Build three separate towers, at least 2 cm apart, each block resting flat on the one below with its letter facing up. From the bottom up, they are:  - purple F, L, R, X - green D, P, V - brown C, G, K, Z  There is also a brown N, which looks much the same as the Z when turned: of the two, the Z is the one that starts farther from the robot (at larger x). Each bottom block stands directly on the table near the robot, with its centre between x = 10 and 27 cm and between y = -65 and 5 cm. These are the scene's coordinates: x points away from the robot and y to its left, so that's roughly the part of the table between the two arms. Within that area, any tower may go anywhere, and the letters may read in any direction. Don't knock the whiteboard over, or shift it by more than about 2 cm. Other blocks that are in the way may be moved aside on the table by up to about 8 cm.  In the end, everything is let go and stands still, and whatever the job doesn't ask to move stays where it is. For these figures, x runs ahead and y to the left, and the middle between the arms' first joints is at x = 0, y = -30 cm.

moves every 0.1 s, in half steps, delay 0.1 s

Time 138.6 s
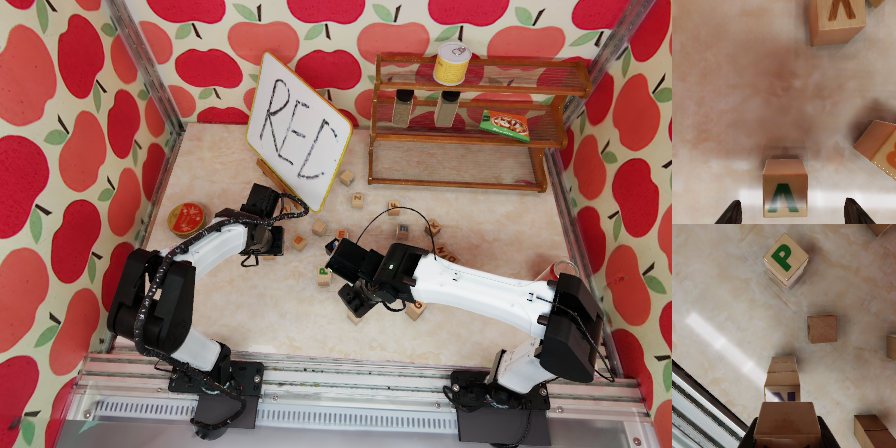C560 R509706326479595524577501563030 L455726365501594534600501495055

R495502493505496505490
R491494496507496507490
R490494498506498509490
R490498498507498507490
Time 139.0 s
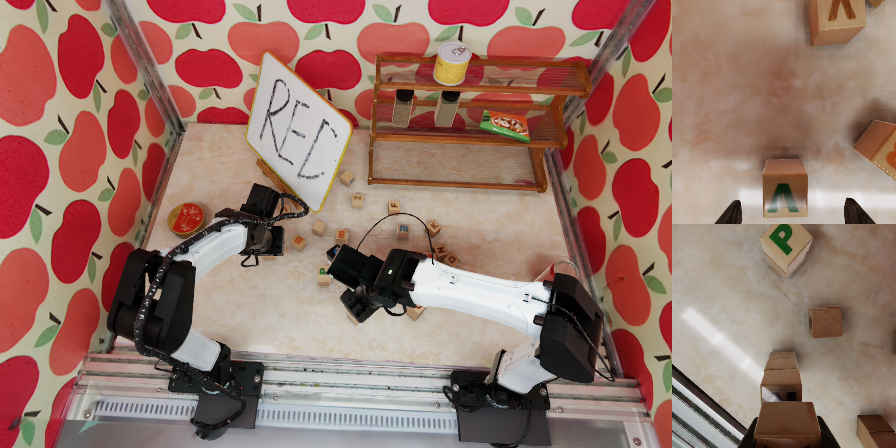C560 R509709326479595524577501564030 L455726365501594534600501495055

R492500498507498507490
R490494498507498507490
R490488500507498507490
R490484500507498507490
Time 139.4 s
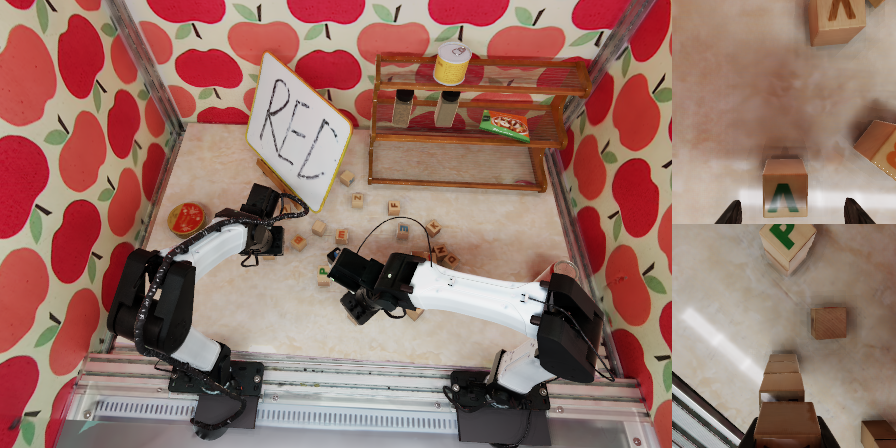C560 R509711325479595524577501564030 L455726365501594534600501495055

R492482500505498507490
R494484499505498505490
R494484499505498505490
R494484499505498505490
